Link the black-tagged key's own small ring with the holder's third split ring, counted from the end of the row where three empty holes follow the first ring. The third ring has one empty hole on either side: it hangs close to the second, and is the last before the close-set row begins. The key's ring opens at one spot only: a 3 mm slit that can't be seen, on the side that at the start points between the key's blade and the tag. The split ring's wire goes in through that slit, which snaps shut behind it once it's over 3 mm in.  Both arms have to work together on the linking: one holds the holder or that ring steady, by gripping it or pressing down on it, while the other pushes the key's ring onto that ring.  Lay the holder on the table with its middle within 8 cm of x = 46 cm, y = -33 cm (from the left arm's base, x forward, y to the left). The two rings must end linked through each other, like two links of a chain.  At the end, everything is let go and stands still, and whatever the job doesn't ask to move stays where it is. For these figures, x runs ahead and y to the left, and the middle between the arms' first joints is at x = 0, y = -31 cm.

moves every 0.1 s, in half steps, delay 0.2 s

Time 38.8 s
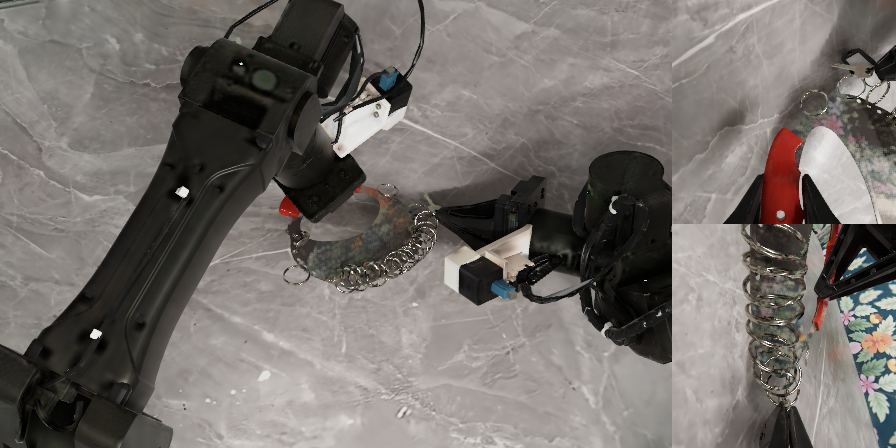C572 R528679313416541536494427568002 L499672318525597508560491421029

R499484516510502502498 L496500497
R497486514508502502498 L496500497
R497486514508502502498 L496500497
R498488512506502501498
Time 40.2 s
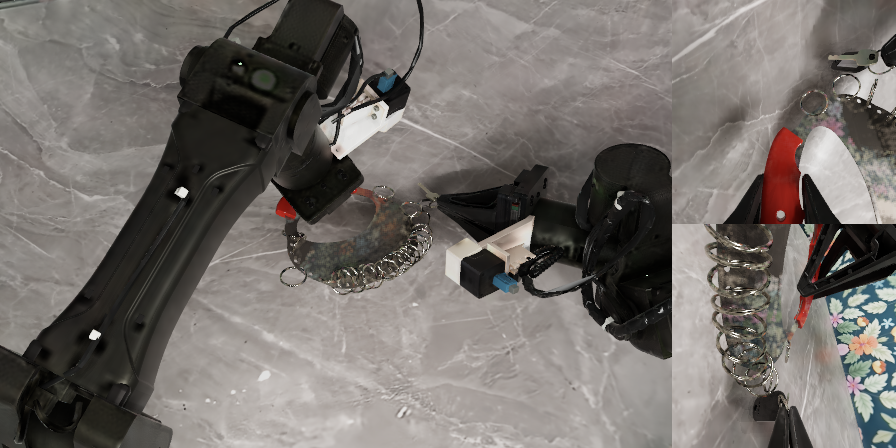C572 R528676315416538538495424564002 L498672318523597508560492421029

R501504496
hold
hold
hold
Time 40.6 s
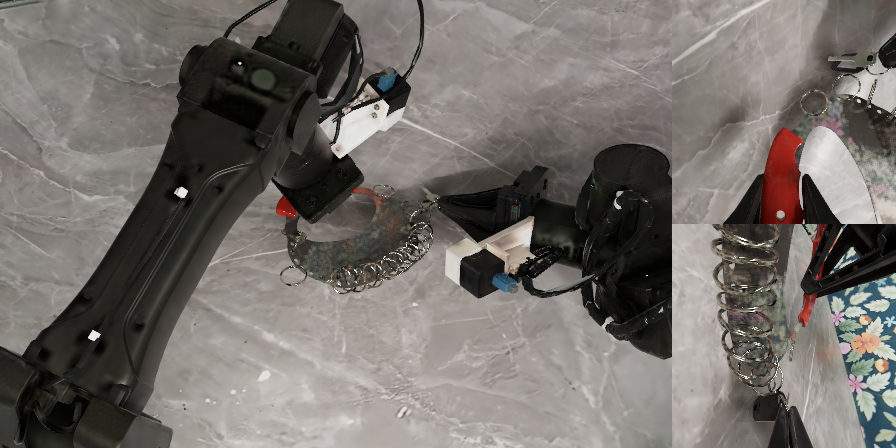C572 R528677315416538538495424565002 L498671318523597508560492421029

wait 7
R500496500
R500496498
R500494498
R500494498
R500494500
R500494500
R500496500
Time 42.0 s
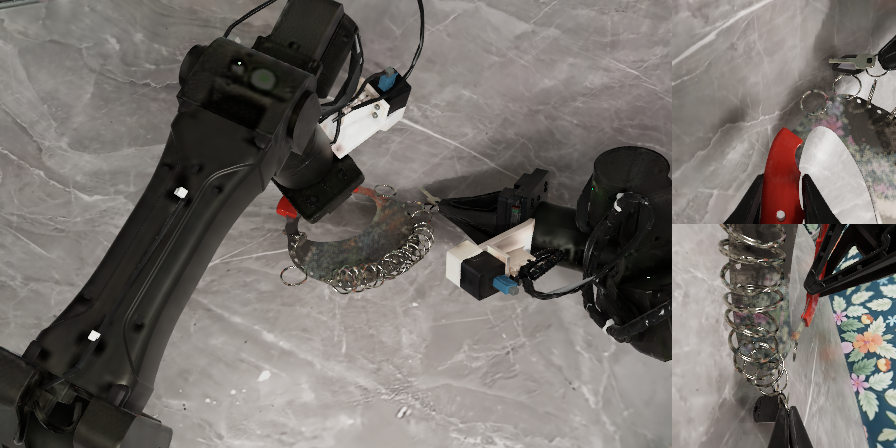C572 R528677315416539538495425566002 L498671318524597508560492421029

R500496500
hold
hold
hold
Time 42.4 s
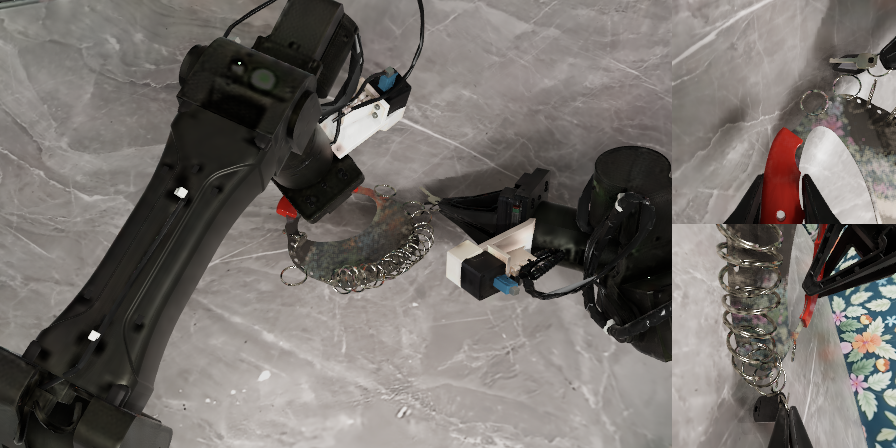C572 R528677315416539538495425566002 L498671318524597508560492421029

hold
R498500500
hold
R496500497
R496500497
R495500497
R493498496
R491498496
R489496496
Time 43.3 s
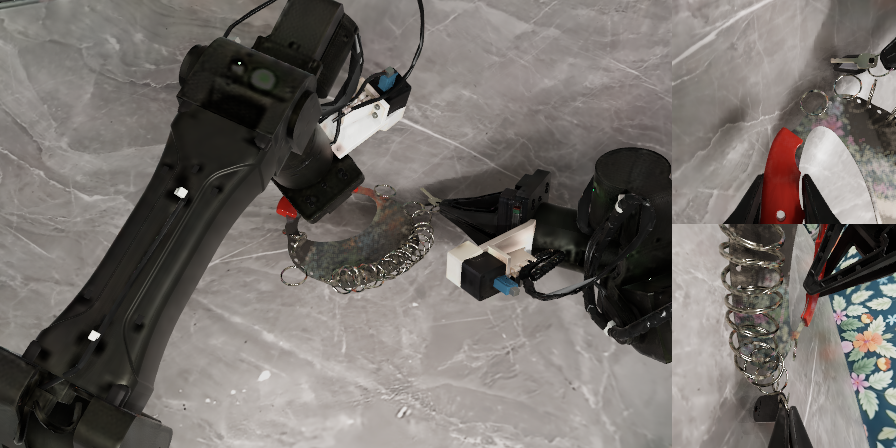C572 R528677314416539538495425566002 L498671318524597508560492421029

R488496498
R490494500
R492494500
R494494501
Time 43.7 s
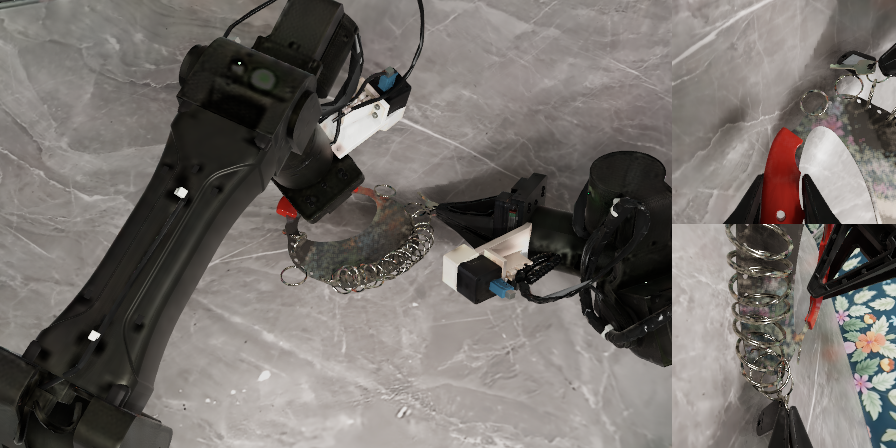C572 R527678314416540538495426567002 L498671318524597508560492421029

R494494501
R493492503506498501498
R495494503
R498496502
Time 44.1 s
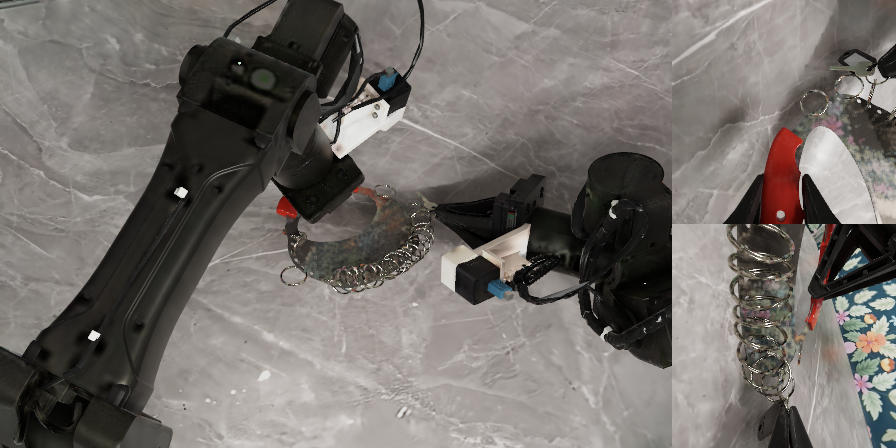C572 R527678313416540538495426567002 L498671318524597508560492421029

R498498502
hold
hold
hold
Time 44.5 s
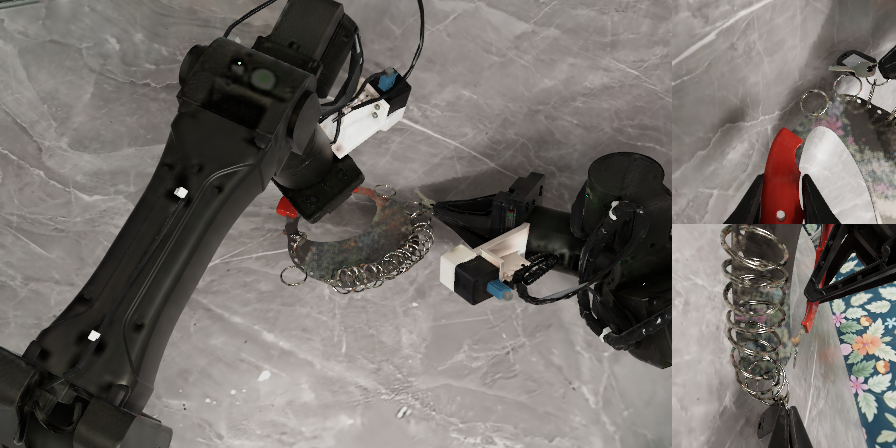C572 R527677314416538538495424565002 L498671318524597508560492421029

hold
R502502500
R504502503
R505502503
R509502506
R511502506
R511502506
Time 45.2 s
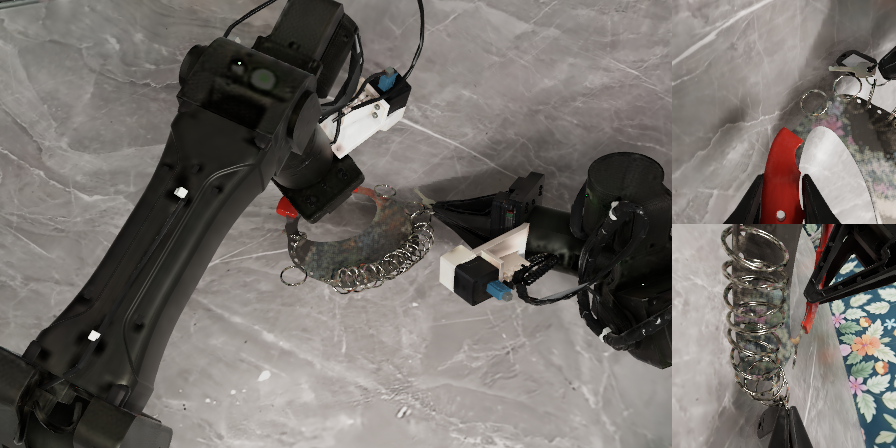C572 R527677314416538538495424565002 L498671318524597508560492421029

R511502506
R511500506
R511500508
R508500510 L498502498
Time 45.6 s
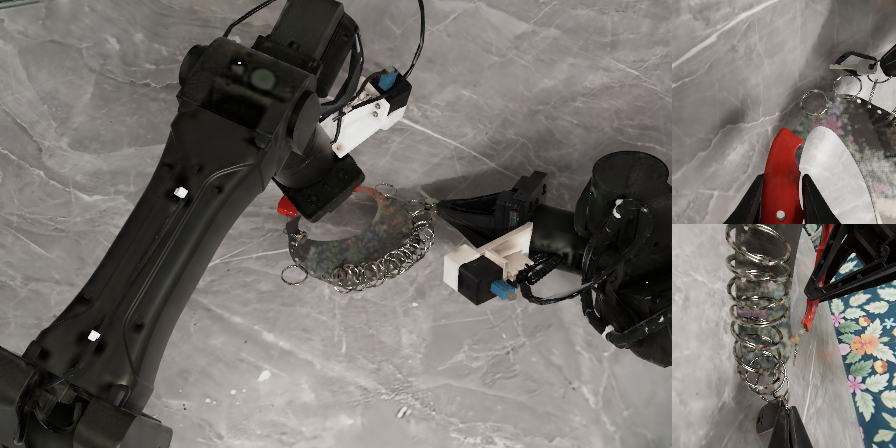C572 R528677314416538538495424564002 L499671318524597508560492421029

R508498510 L498502498
R506498509 L498502498
R506498511 L497504495
R504498511 L497504495
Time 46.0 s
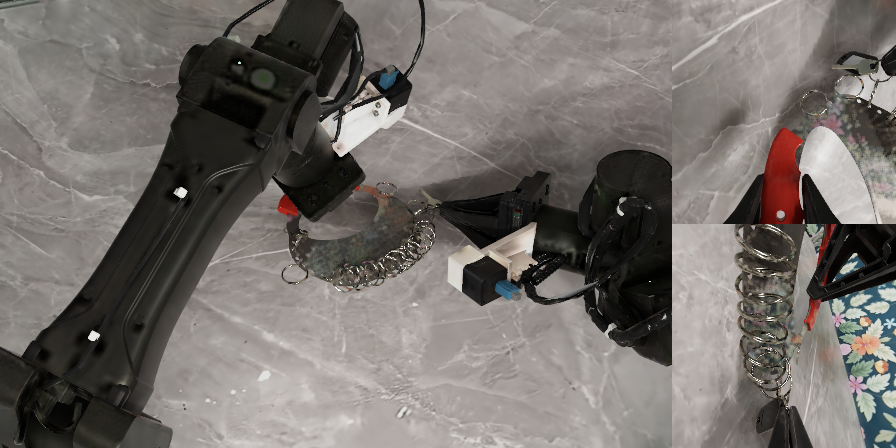C572 R528677314416538538494424565002 L499671319525597509560492421029

R504498511 L497506495
R504500509 L497504495
R505500507 L497506495
R500500500 L495506495
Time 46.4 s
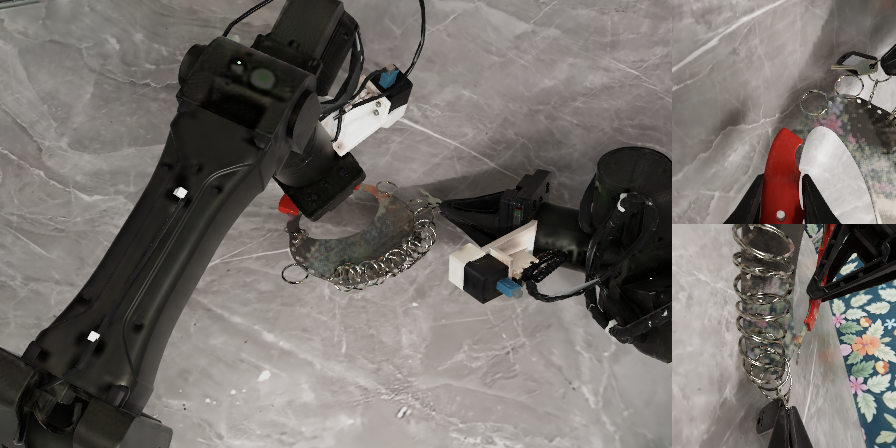C572 R528677314415538537494424565002 L499671319525596509560492421029

R500500500500500500498 L495506493
L495506493
L495504495
L497502495
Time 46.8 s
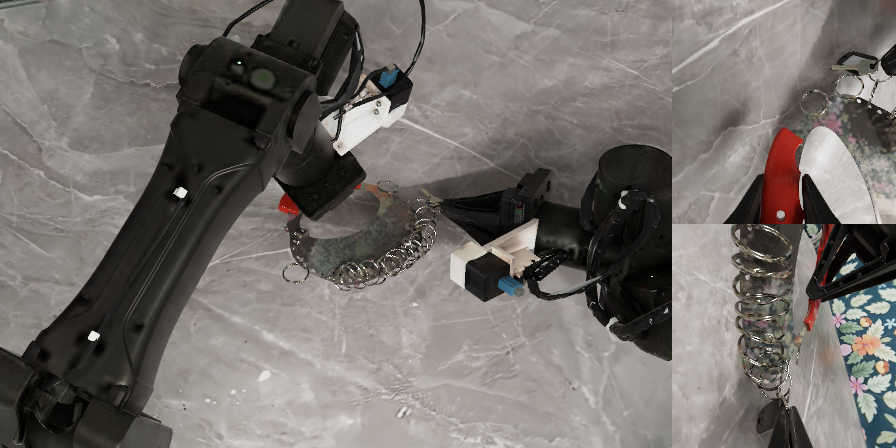C572 R528677314415538537494424565002 L499671319525596509560492421029

L496500497
hold
R497498504
R497498504
R497498504502500500514
R497498504502500500510
R502496502502500500516
R506498493500500500507 L508496510
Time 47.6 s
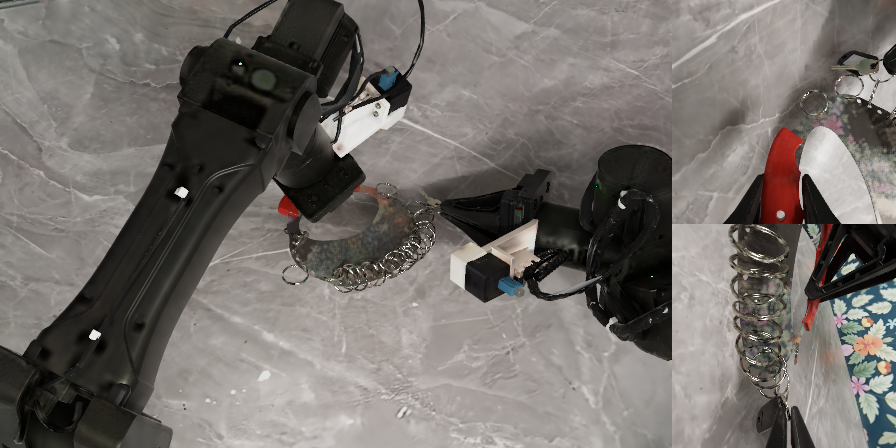C572 R528677314415538537494424565008 L498672318523597507560491421029

R517496487498500500508 L509494514507500495490
R526492483 L511494515507500495490
R547484481 L507500518508502491490
R560480473494494501500 L502504521510504490490
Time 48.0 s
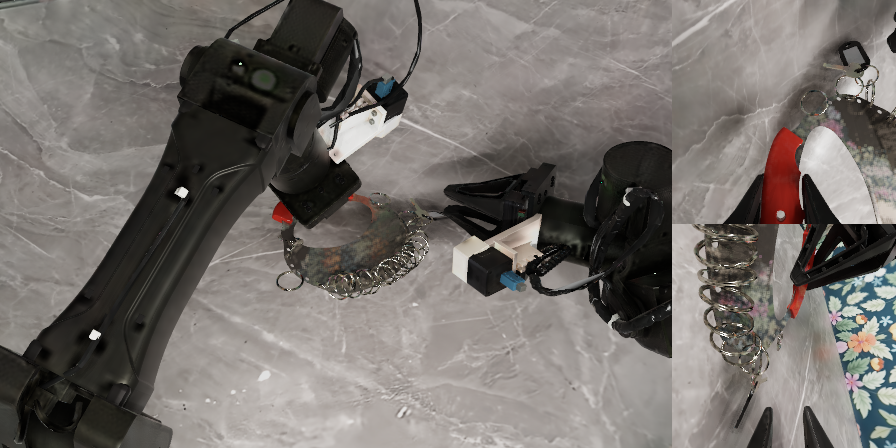C572 R530676316416537539495423564021 L497672317522597505560491421029

R568482469492490500500 L490516531514510482490
R564484464489486502500 L478516538518516473490
R544486464489484502500 L471500553528520465490
R529488465489484504500 L472480568537522458490
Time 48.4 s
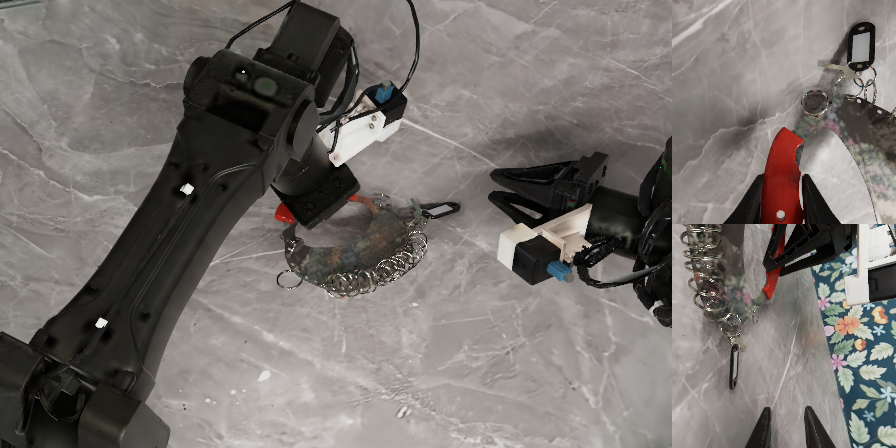C572 R542671319419537544498421562022 L497679318525597505558489419029

R508494461489484506500 L474482570541524459490
R493498462489484506500 L482488568541528457490
R489498465491486506500 L483490562541530457490
R487494471493488507500 L487488556538528461490
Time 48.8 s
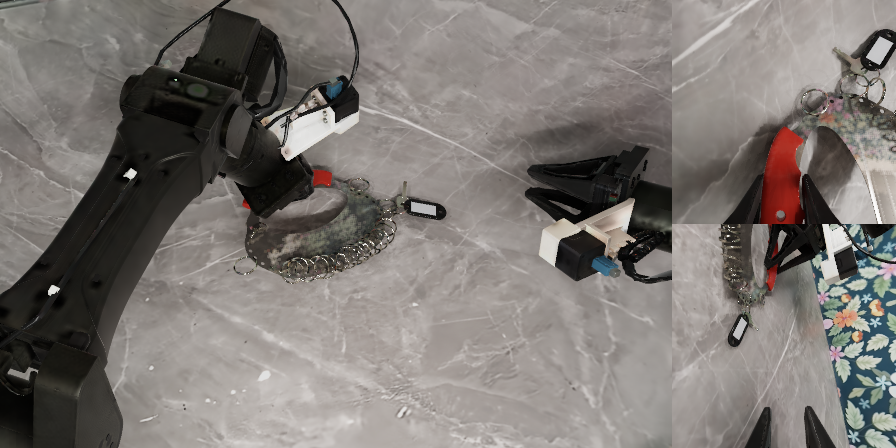C572 R549670318418539543496422563022 L490685326542590511549488414029

R489492475494490507500 L493486545531524467490
R489492475494492507500 L501490537526522471490
R490492480495494505500 L505504524520520473490
R493496484495496503500 L507512518513518476490
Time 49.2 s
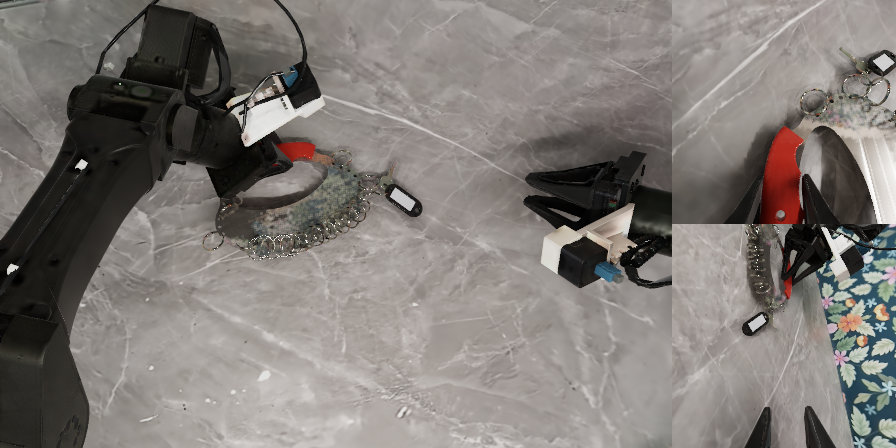C572 R549670316417539540495423564022 L485685334556581519539495408029

R496504489 L504510513510514480490
R499506494 L502508511507510483490
R501506496 L502502513507508485490
R500506498 L504496511507508485490
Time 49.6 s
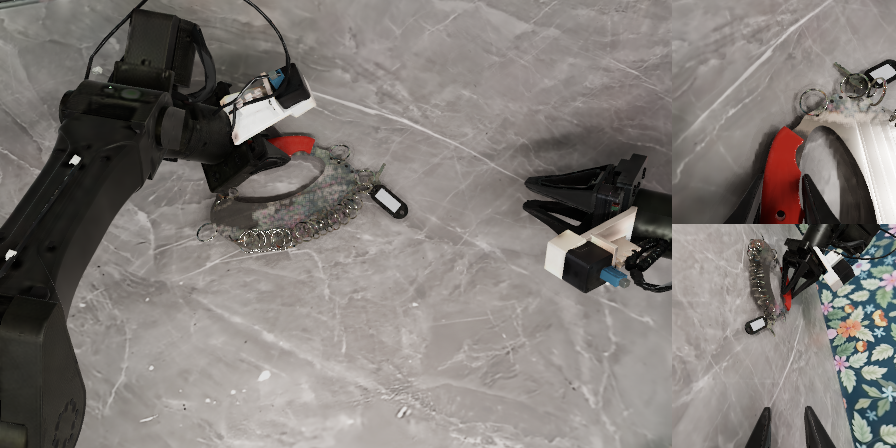C572 R548669315415538538495424565022 L484688337562576520533497406029

R500504500 L504498509507506487490
R500504500 L502498511506504489490
R500504500 L502498511504504491490
R500504500 L500500508504502493490
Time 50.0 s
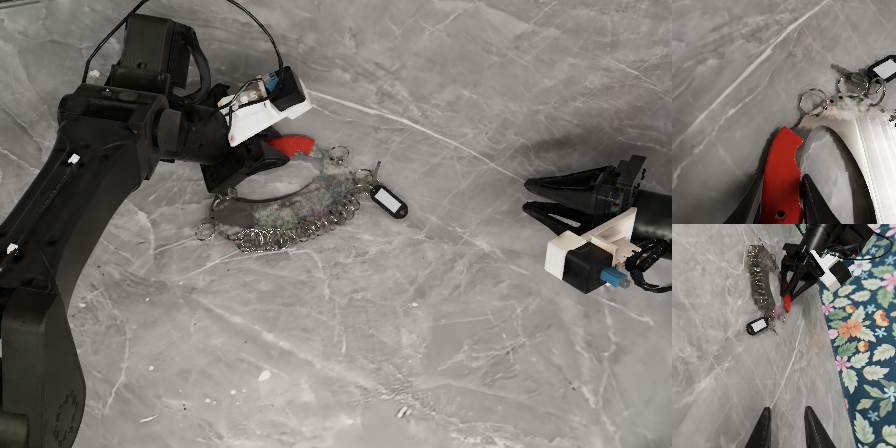C572 R548669315415538537495424565022 L484690337565574519531497405029

R500504500 L501500506502502492490
R500504500 L499500504501502494490
R500504500 L499498504501502494490
R500504500 L499498504501502494490
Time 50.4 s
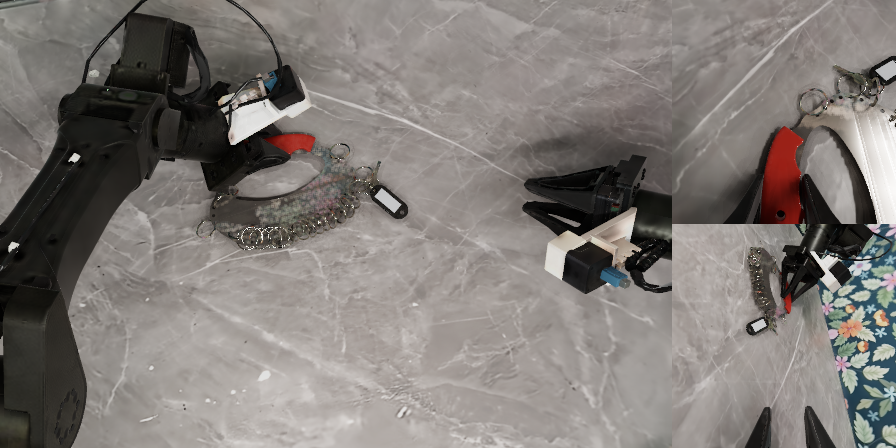C572 R548669315415538537495424565022 L485690338566573520530498405029

R500504500 L499498504501502494490
R500504500 L499498504501502494490
R500504500
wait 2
L502502502500500498514
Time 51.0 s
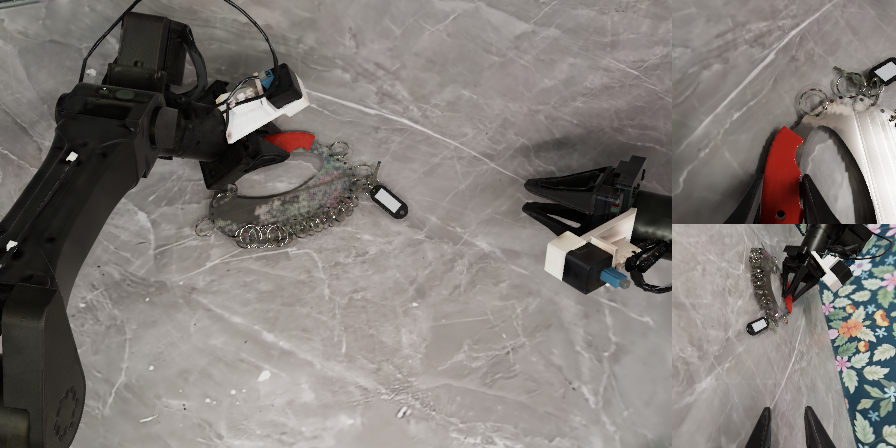C572 R548669314415538537495424565022 L484690338567571520530498405029

L502500502500500500511
L500502502500500500516
L500498500500498500505
L500496500
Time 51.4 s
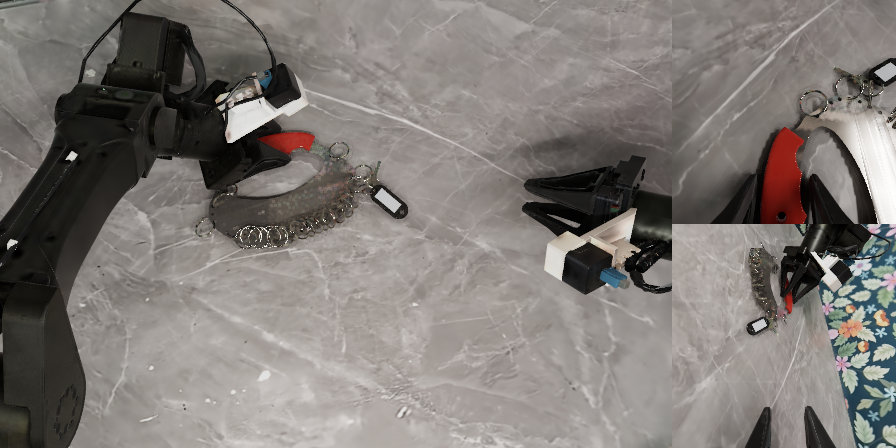C572 R548669314415538537495424565022 L484690339568571519529498404040

L500496498
L499490496
L499484496
L499470496
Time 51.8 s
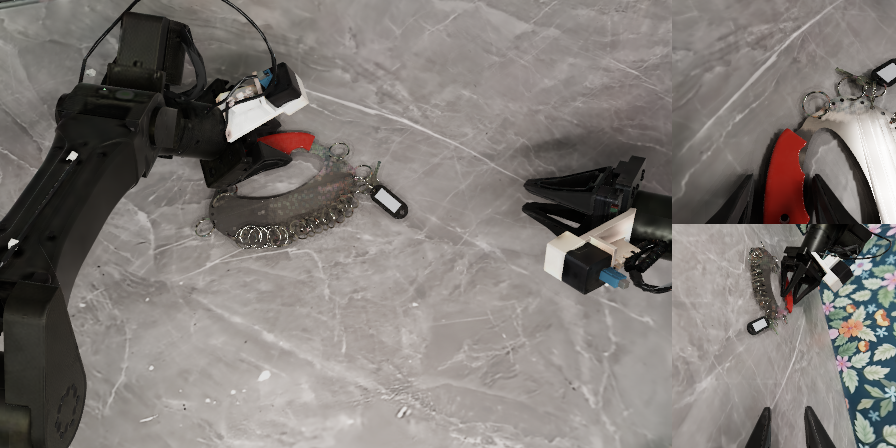C572 R548669314415538537495424565022 L485690339568570520529499404044

L499456496
L491440494
L483424494
L471410490
L462392488
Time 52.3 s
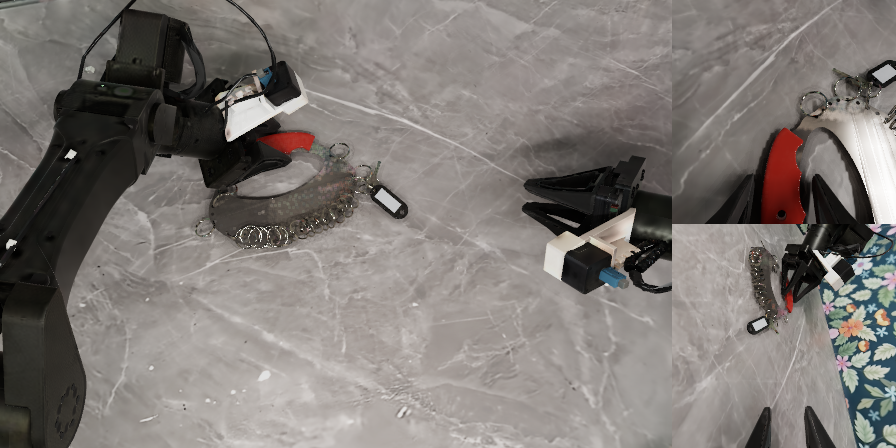C572 R548669315415538537495424565022 L484689339568571519529497404044

L466388489508502500500
L474394489508502500500
L488418487506504499500
L499442485
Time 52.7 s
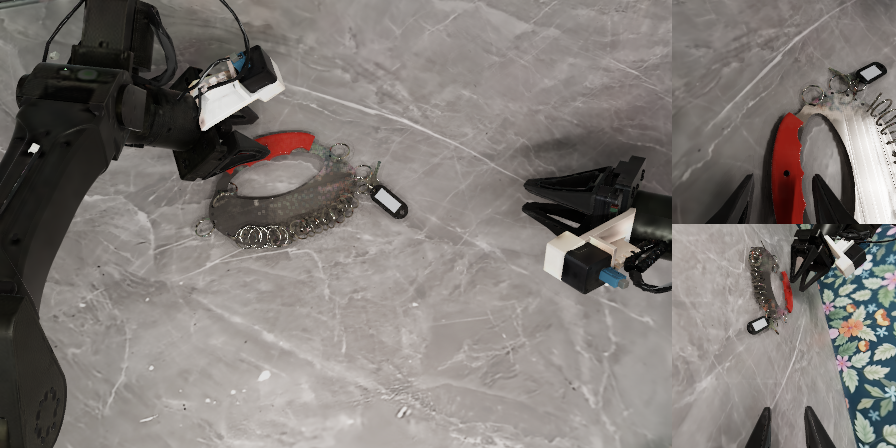C572 R548669315415538537495424565022 L478681338567571519531496405044

L502456488
L502458490
L502458492
L501458494506502499500
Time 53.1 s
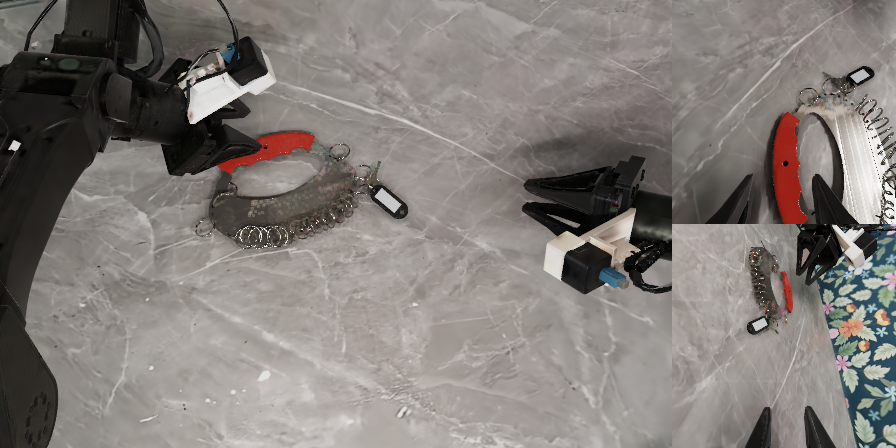C572 R548669315415538537495424565022 L477678337567571518530496405044

L503458496506502499500
L502464498506500499500
L502478500
hold
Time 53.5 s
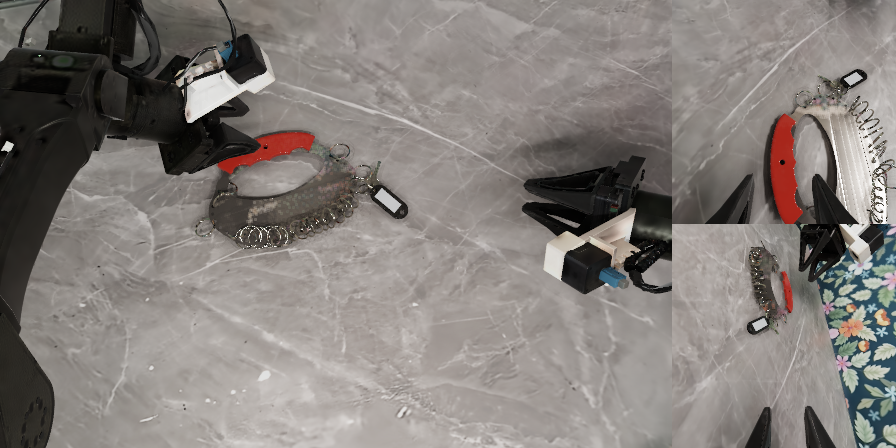C572 R548669315415538537495424565022 L477675337568571519530496405044

L500510498
L500514498
L500514498
L500514498
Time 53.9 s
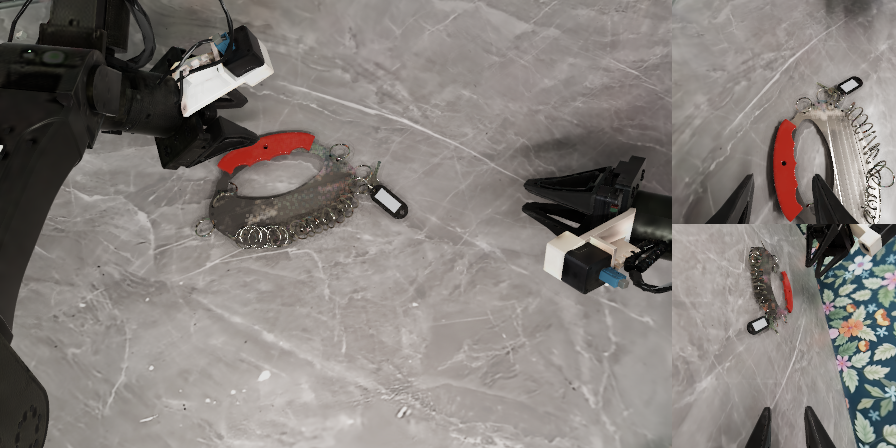C572 R548669315415538537495424565022 L477671337568570521530499405044

L500512498
L500512498
L500512498
L500512498
L500510500
L500506502
L500506502
L500506502
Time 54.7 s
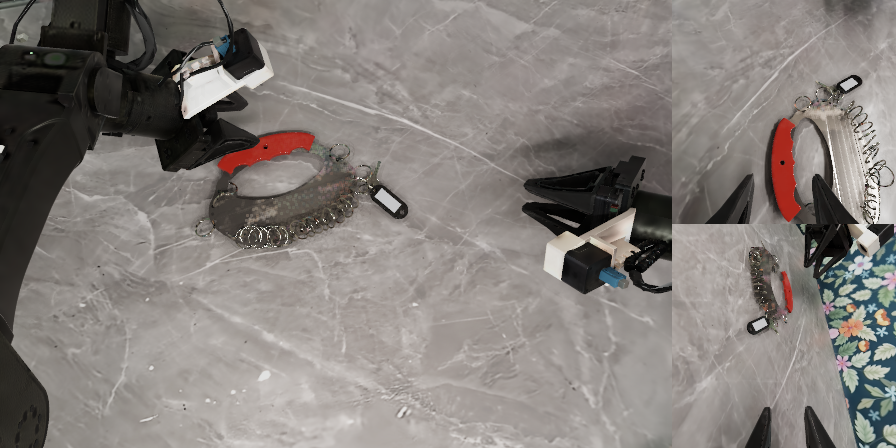C572 R548669315415538537495424565022 L477672337568571520530498405044

L500506500
L500506500
L500506500
L500506500
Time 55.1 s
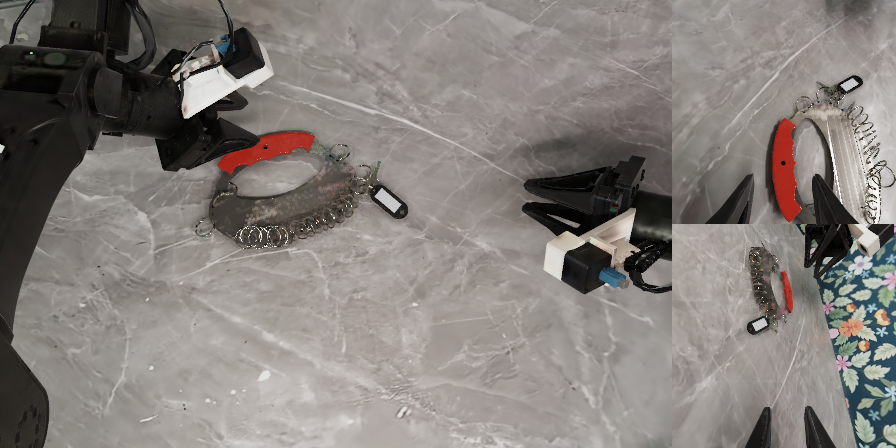C572 R548669315415538537495424565022 L477671337568570520530499405044

L500506500
L500506500
L500506500
L498506500
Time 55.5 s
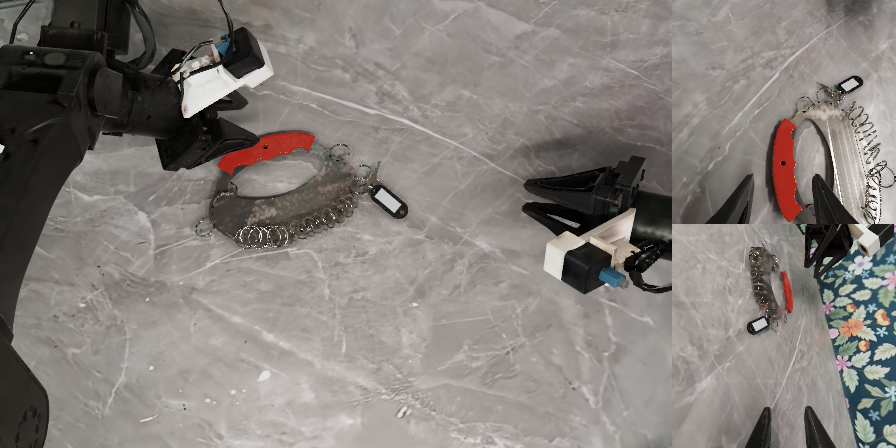C572 R548669315415538537495424565022 L477671337568570520530499405044

L498506500
L498506500
L500506500
L500506500
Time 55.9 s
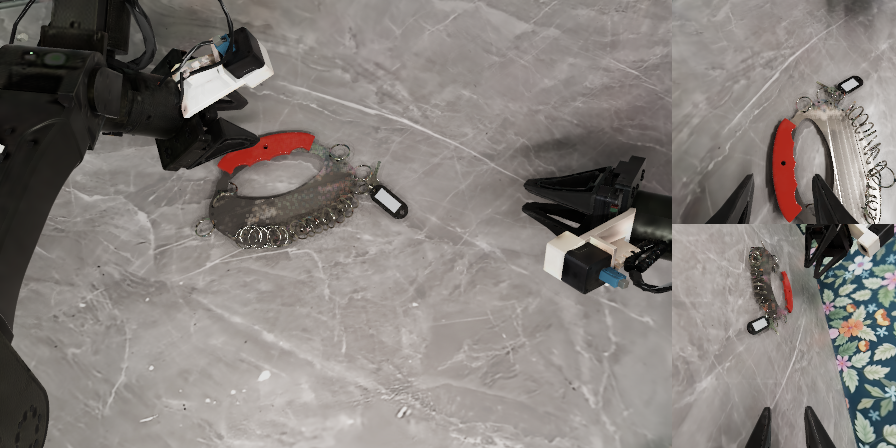C572 R548669315415538537495424565022 L477671337568570520530499405044

L500506500
done
